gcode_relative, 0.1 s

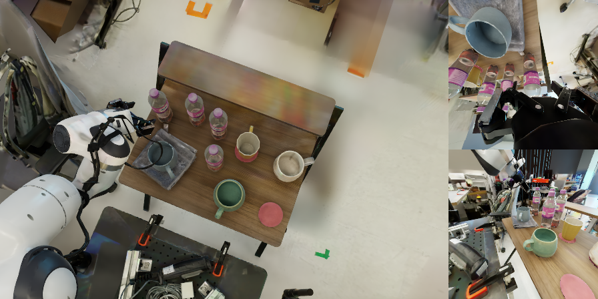R 642 305 187, 58 -16 -79, 28 96 1, 88. Camera 391 -90 1264, 22 10 -97, 40 -91 0

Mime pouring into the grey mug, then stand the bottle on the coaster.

G91 G1 X0.0 Y0.0 Z0.0 A-0.1 B0.1 C0.1 S87.4
